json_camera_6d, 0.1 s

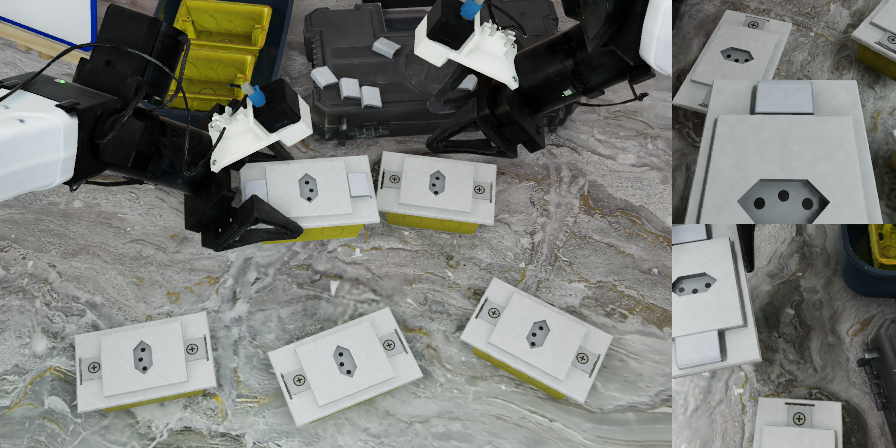R 98 -95 744, -77 30 57, 10 -82 56, 43. L -49 -29 749, 79 25 56, 11 83 -54, 77. Camera 746, 1 -54 -84
{"right": {"position": [0.098, -0.095, 0.744], "rotation": [-0.636, -0.484, -0.600, 0.097, -0.822, 0.561], "gripper": 0.043}, "left": {"position": [-0.049, -0.029, 0.749], "rotation": [0.605, -0.489, -0.629, 0.115, 0.835, -0.539], "gripper": 0.077}}

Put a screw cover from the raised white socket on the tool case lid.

{"right": {"position": [0.073, -0.082, 0.722], "rotation": [-0.643, -0.450, -0.620, 0.058, -0.836, 0.546], "gripper": 0.044}, "left": {"position": [-0.045, -0.038, 0.743], "rotation": [0.573, -0.444, -0.689, -0.005, 0.838, -0.545], "gripper": 0.036}}
